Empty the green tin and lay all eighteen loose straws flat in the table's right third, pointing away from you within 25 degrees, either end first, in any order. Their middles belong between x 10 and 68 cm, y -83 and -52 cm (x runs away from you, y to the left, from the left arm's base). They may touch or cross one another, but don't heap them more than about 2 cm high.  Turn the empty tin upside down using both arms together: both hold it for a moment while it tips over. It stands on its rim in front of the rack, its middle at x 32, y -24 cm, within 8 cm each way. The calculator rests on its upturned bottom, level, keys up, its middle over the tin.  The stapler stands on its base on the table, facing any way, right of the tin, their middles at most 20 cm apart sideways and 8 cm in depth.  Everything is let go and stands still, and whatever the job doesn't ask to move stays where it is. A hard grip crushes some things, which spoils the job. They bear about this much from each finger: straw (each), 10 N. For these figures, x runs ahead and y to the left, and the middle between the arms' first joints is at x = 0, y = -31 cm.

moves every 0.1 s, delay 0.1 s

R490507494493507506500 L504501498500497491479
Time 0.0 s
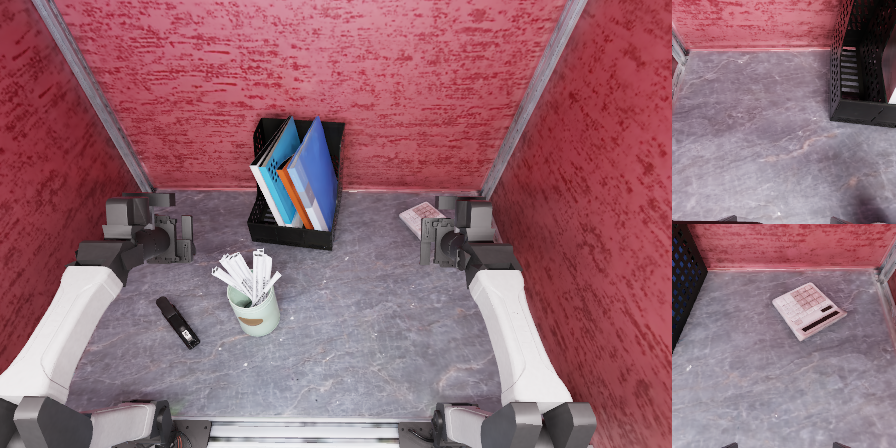C550 R561667367500569572600500500073 L410668369501568574600500498074

R480514488486514512500 L507502497500494483479
R461521485477520518500 L508505492500489472490
R448531483469524522500 L507510488500485465510
R440536481465526523500 L508518484498483462500
R438536479463527523500 L512521484497482461500
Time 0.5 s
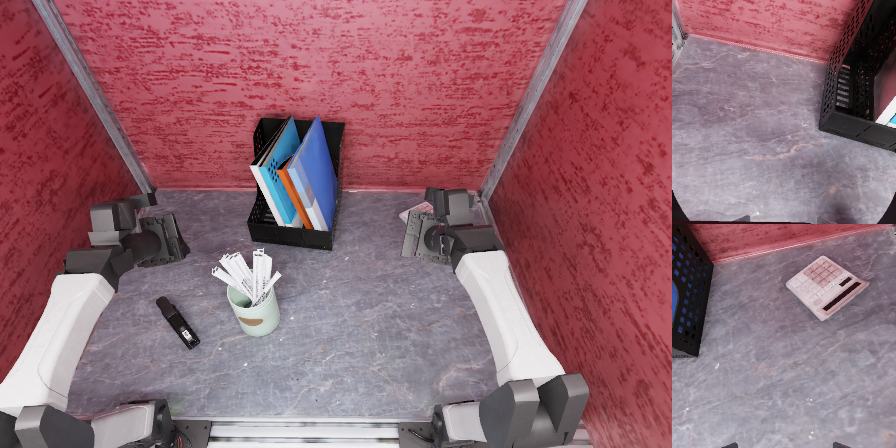C550 R545670367496581558597518482073 L410669366508564576596473512052

R438532478463528522500 L515522485497482461500
R437528479464528521500 L517521486498481461500
R435526480464528520500 L518521486498481461500
R433525480463528520500 L519520487498481460500
R432523482462528519500 L519519487497481460500
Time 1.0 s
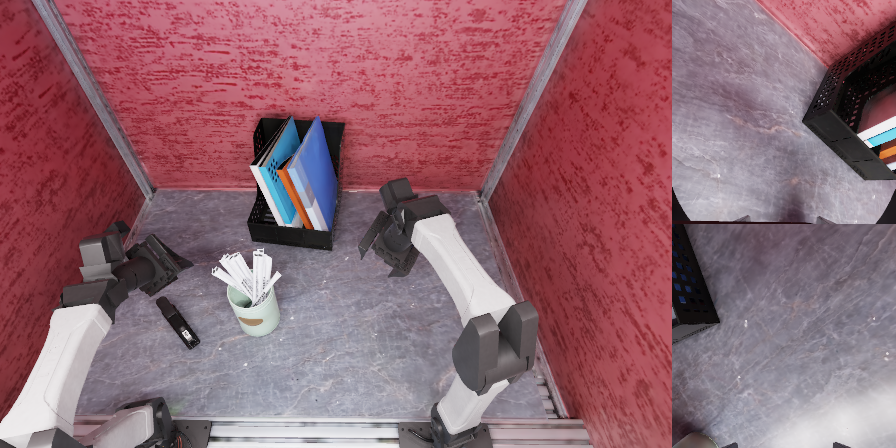C550 R520679365486595527580527447073 L414677359516561578570437535052

R432522482461528518500 L520519487497481460500
R431520484461527517500 L522519487497481460500
R430518484461527517500 L522519487497481459500
R430518486460526516500 L523519486496481459500
R430517487460525515500 L524519486496482459500
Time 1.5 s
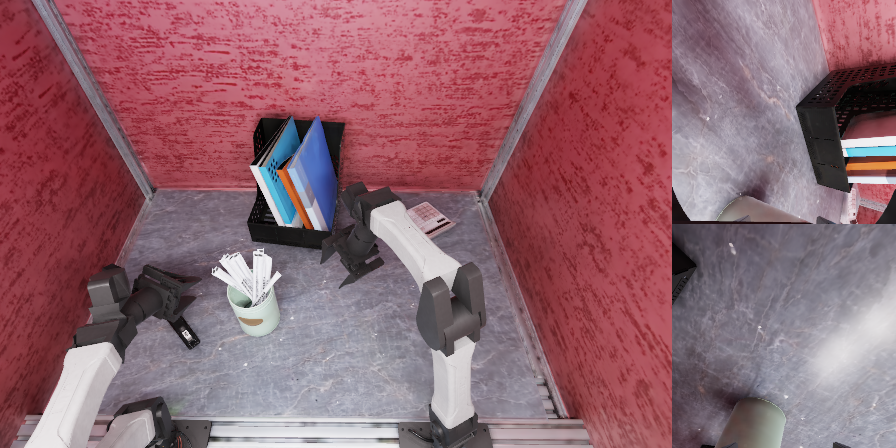C550 R494686363468595496555515418073 L421686353522555581525417549052

R437516489464522512500 L523519487496485463500
R444516489467519510500 L522519487495488467500
R459514490474514506500 L517518489495492476500
R471514492480509504500 L514517489496495483500
R484511495487506502500 L508513494496497490500
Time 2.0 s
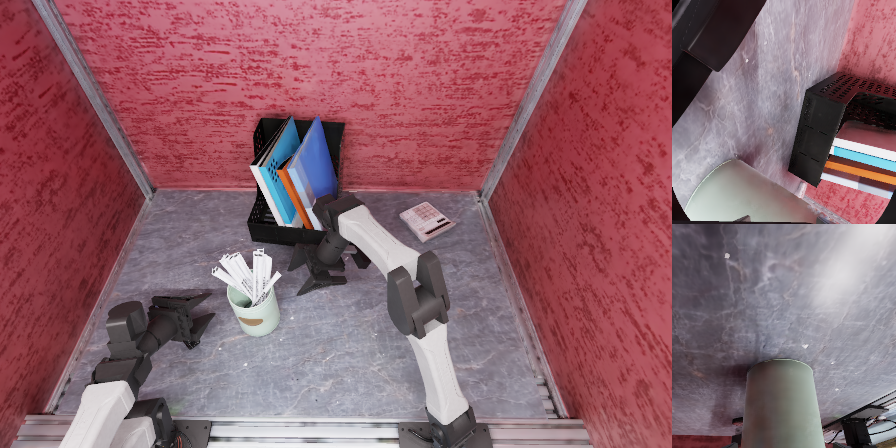C550 R474692361454585475537493407073 L429693347529548583490416553052

R492509496491504500500 L504511497497498494500
R495508496493502500500 L500509499497498497500
R496508496494501500500 L500510498497498498500
R496508496495501499500 L500512497496499498500
R497509496495500499500 L500513497496499498500
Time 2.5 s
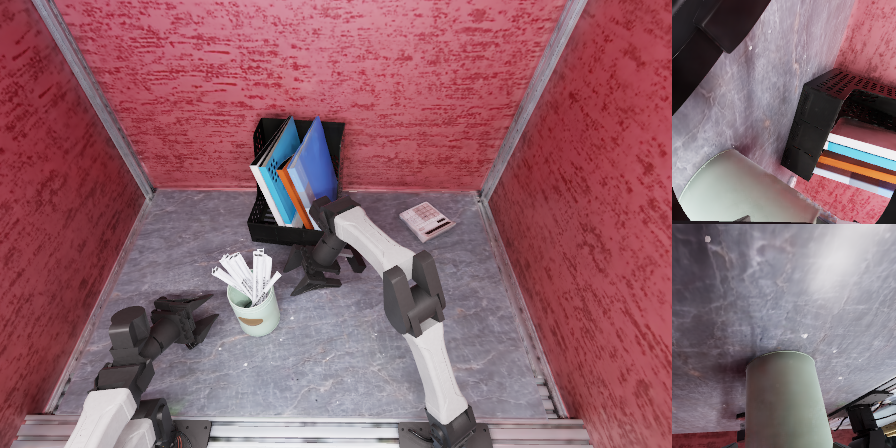C550 R472692361452583473534489407073 L430692347530546584486416552052

R498509496496500499500 L500511497496499499500
R499507496497500499500 L500507498
R500503497 L500503499
R501501498 L500503499
R501501498 L500503499
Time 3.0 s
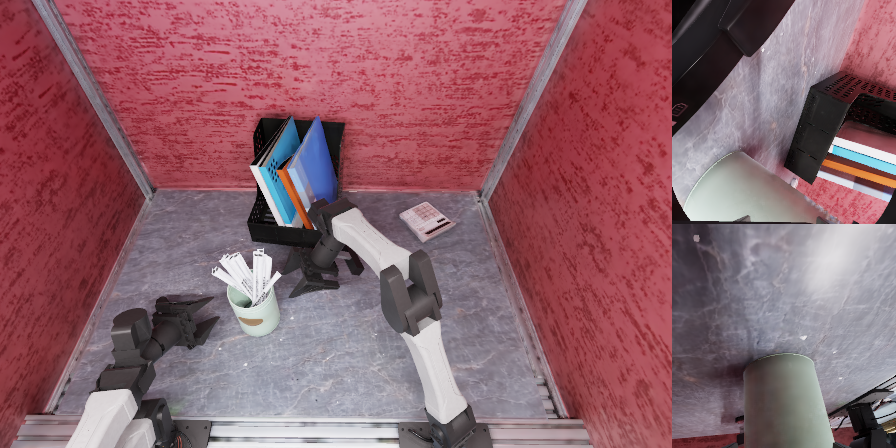C550 R471693361452583471534486407073 L430694346530547583484417553052

R502501498 L500503499
R502501498 L501502499
R501501498 L501502499
R501501499
R501501499
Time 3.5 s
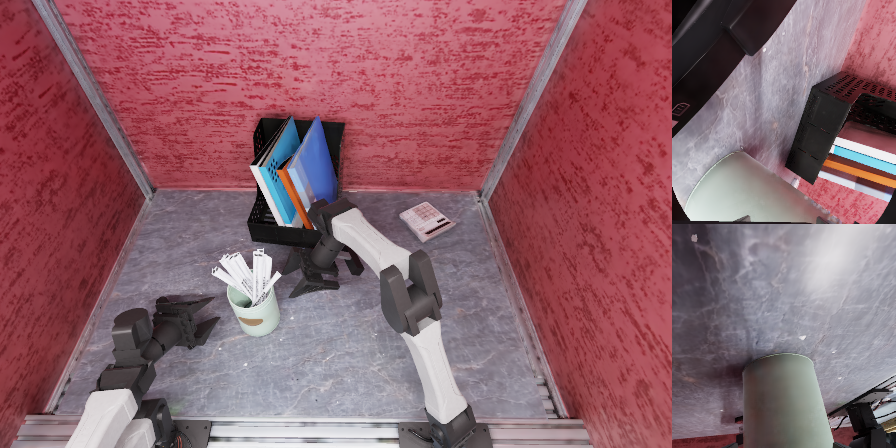C550 R471693360452583470534486407073 L430694346530548583484417554052

hold
hold
hold
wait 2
R495501499 L501499503501498500500
R489501498500501501500 L503499506501496499500
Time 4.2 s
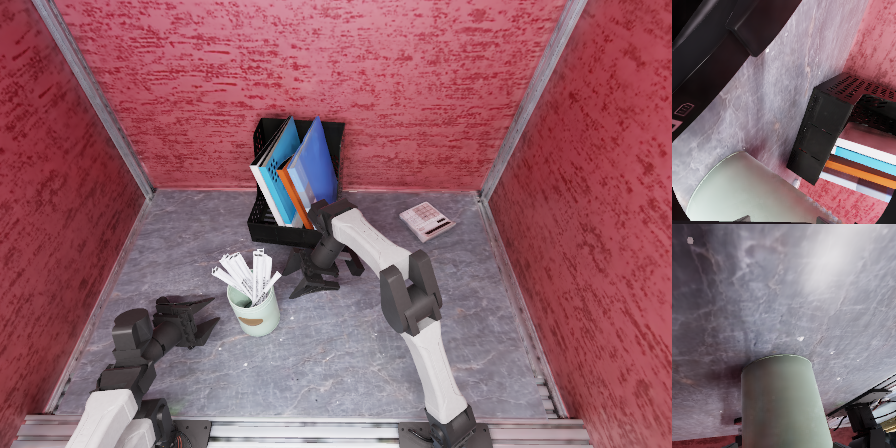C550 R471694360453583470534485407073 L430695346529549582484418554052

R484502495 L508498507502496499500
R480503494 L509496509503496499500
R479502495500500502500 L511494510504496500500
R480500497 L512493511504497500500
R482500500 L512493510504498500500
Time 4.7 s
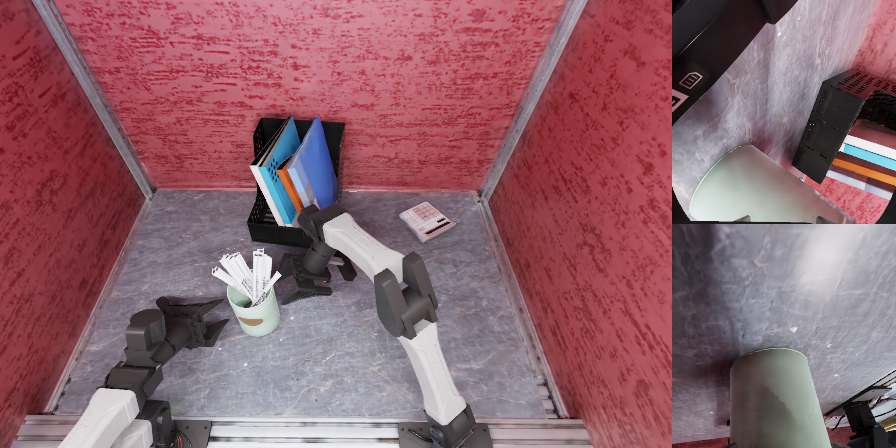C550 R466695355454582467534483408073 L436697346530551581485419556052

R484499502502501502500 L510493509504498499500
R487496505503500503500 L506491507504499499500
R489494507503500504500 L505490505504500498500
R484490502503498507500 L509485503506504497500
R480487497502497510500 L514480501507508495500
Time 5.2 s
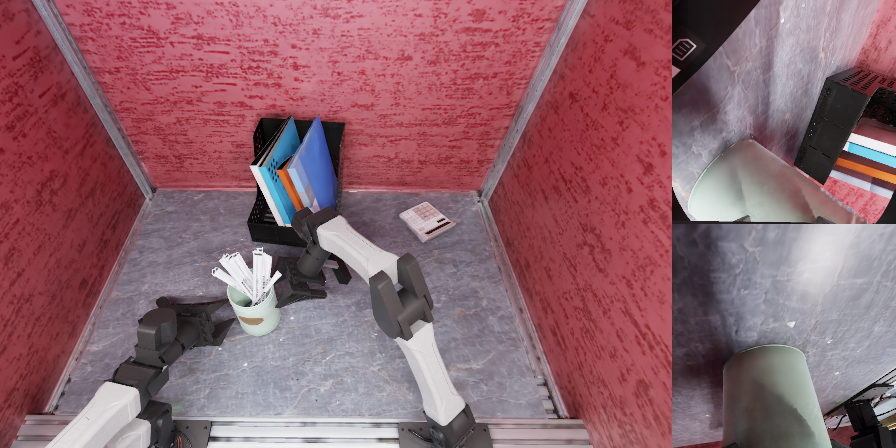C550 R464696355454583467533482407073 L438698347529551581484419557052

R476485492501495512500 L516477500508510494500
R473483488501494513500 L519474498509512494500
R475480487501494512500 L518473499509511494500
R477478488501494511500 L517471500509510495500
R478471488501493511500 L517466501509510495500
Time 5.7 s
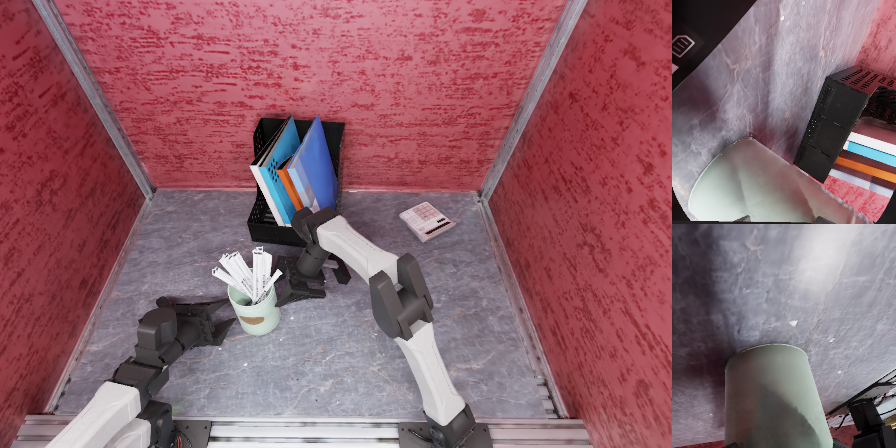C550 R463696355454583468532482407073 L439697347529551581484419557052

R478464488501493510500 L517460502509510495500
R478454489503493511500 L517450505511510495500
R479448489503493512500 L517442506512510495500
R478450489504493513500 L516443506513510495500
R476454488504492514500 L516448504512510495500
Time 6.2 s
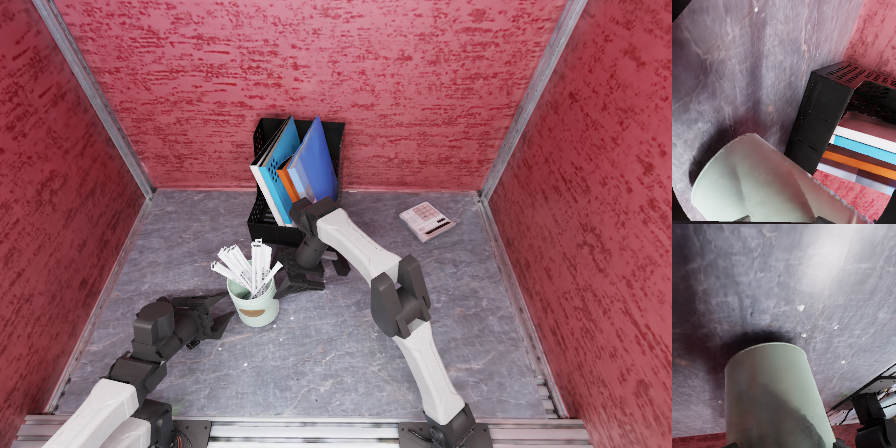C550 R462687359453584473531487406073 L439688350530547583483417553052

R477466484501491513500 L515461501510510495500
R478475481499491512500 L515471498508510496500
R479479478498491511500 L516476496506510496500
R479480479499491512500 L515476496506510497500
R478479479499491512500 L515477497506510497500
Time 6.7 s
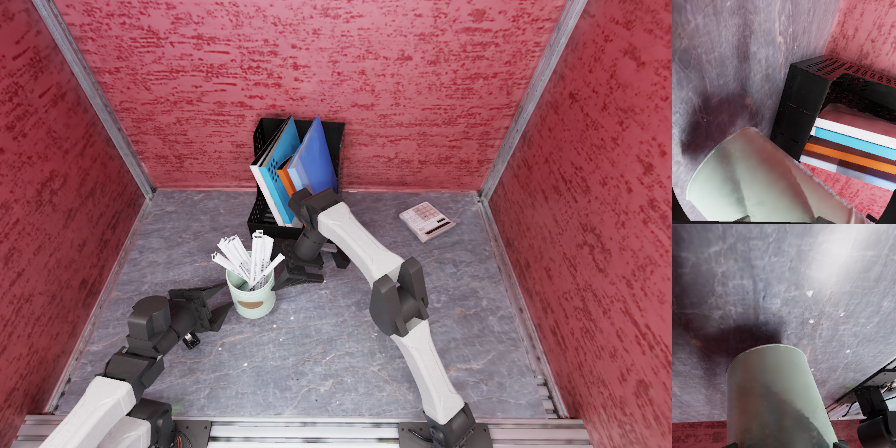C550 R462684360453584474531488406073 L439685351531544585482415550052

R478479480499491512500 L515476497507510497500
R478479480499491512500 L514476497507510497500
R478478480500491512500 L514476497507510497500
R478477480500491513500 L514477498507509497500
R477476481501491513500 L513477498507509497500
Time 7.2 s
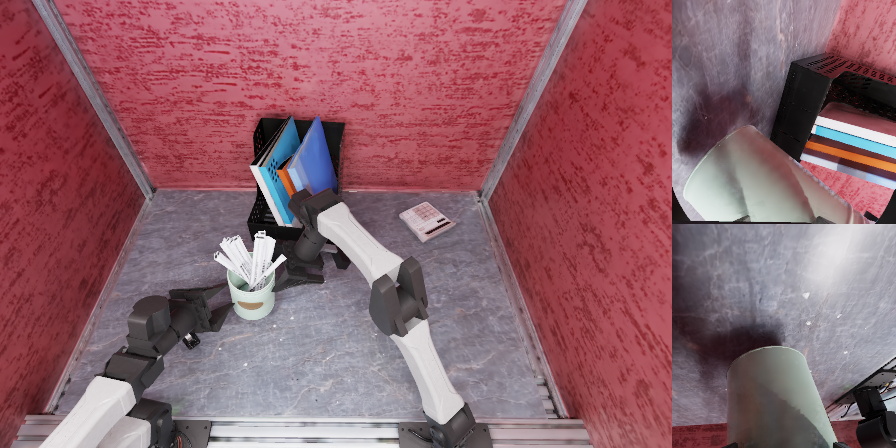C550 R462684360453584473531487406073 L440684350531544584482415550052

R477476481501491513500 L513477498507509497500
R478476483502492514500 L516473499509510496500
R478475485504492515500 L519469500512511496500
R482474486506492516500 L524466500515514495500
R485469487508493517500 L528462501518516493500
R491464488511494518500 L534457501522518492500
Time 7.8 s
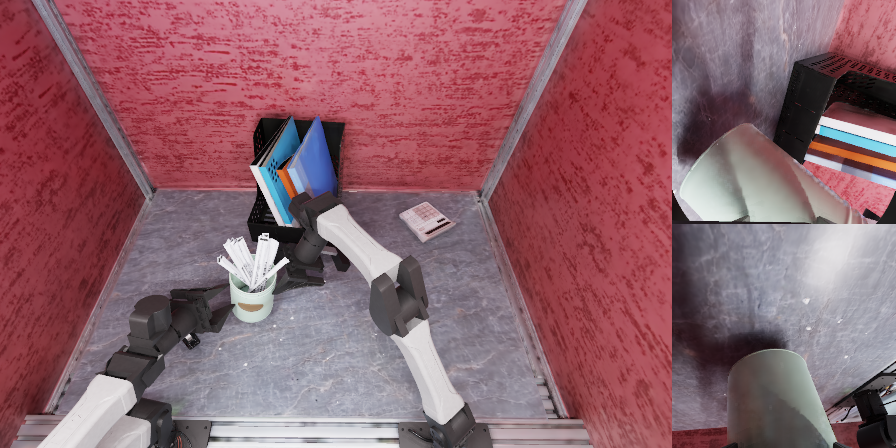C550 R463688359454584473531486406074 L441686350533545583485416552053

R494459488512494518500 L537452502525520490500
R496459488513494518500 L539451501527521490500
R496459488514493518500 L538451500527521490500
R496462486513493518500 L538453498527522491500
R495463485513492517500 L538453497527522491500
